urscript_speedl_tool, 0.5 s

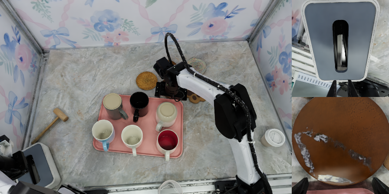R 111 814 426, 3 99 15, 99 -1 -16, 93. L -421 703 77, 1 100 0, 85 0 52, 13. Camera 834, 0 89 46, 100 0 0

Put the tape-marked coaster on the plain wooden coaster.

speedl(in_tool([0.000, -0.001, -0.001, 0.00, 0.00, 0.00]), a=5) # right
rq_move(0) # right
speedl(in_tool([0.000, 0.000, 0.000, 0.00, 0.00, 0.00]), a=5) # left
rq_move(221) # left
